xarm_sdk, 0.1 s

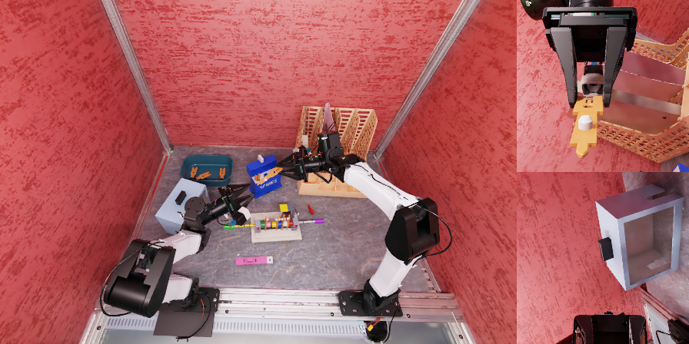R 373 5 273, 9 93 -36, -27 -32 -91, 25. L 287 114 250, 50 -85 13, -28 -31 -91, 40. Camera -135 86 872, 63 0 -77, 2 -100 2
right.set_servo_cartesian([372.9, 5.2, 272.7, -111.7, 12.8, -10.7])
right.set_gripper_position(243)
left.set_servo_cartesian([287.3, 113.7, 249.6, -81.7, -23.2, -152.7])
left.set_gripper_position(380)

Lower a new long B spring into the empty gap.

right.set_servo_cartesian([372.9, 5.2, 272.6, -111.7, 12.8, -10.7])
right.set_gripper_position(182)
left.set_servo_cartesian([292.9, 109.6, 256.7, -81.2, -22.5, -152.8])
left.set_gripper_position(385)
